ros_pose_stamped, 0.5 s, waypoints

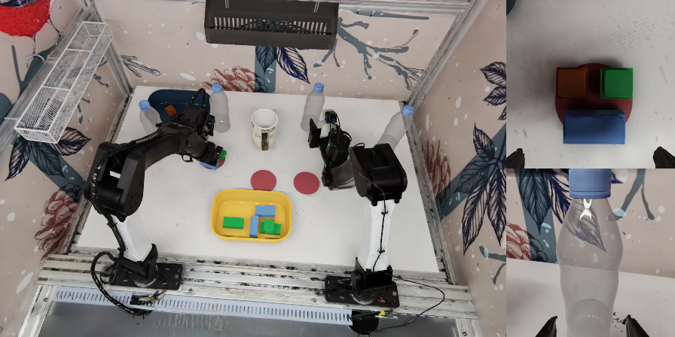R 536 -191 114, 98 21 -5, 21 -98 0, 48. L 395 191 75, 39 -12 -91, -31 -95 0, 91. Camera -192 -7 946, 53 3 -85, 7 -100 1
right_pose: {position: {x: 0.5356, y: -0.1909, z: 0.1143}, orientation: {x: -0.721, y: -0.079, z: -0.685, w: 0.073}}
right_gripper: {position: 0.0482}
left_pose: {position: {x: 0.3953, y: 0.1910, z: 0.0748}, orientation: {x: 0.966, y: -0.151, z: 0.206, w: 0.031}}
left_gripper: {position: 0.0908}

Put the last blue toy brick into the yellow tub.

right_gripper: {position: 0.0492}
left_pose: {position: {x: 0.4021, y: 0.1856, z: 0.0407}, orientation: {x: 0.964, y: -0.155, z: 0.212, w: 0.035}}
